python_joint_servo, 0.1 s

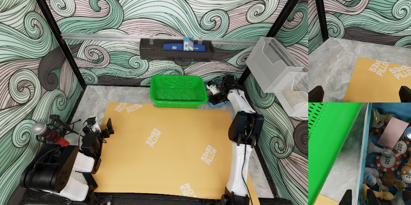R joints -8 145 131 -50 -11 -31, 592 -350 57, 46 14 -88, 43 -90 8, 20. L joints -3 92 9 75 -11 -6, 358 317 120, 98 14 -11, 15 -99 8, 94. Camera -58 18 814, 63 2 -78, 4 -100 1
right.servo_j([-0.139, 2.522, 2.286, -0.871, -0.198, -0.549])
right.gripper.move(0.020)
left.servo_j([-0.051, 1.597, 0.164, 1.318, -0.192, -0.099])
left.gripper.move(0.094)

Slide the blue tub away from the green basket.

right.servo_j([-0.135, 2.532, 2.278, -0.841, -0.203, -0.539])
right.gripper.move(0.017)
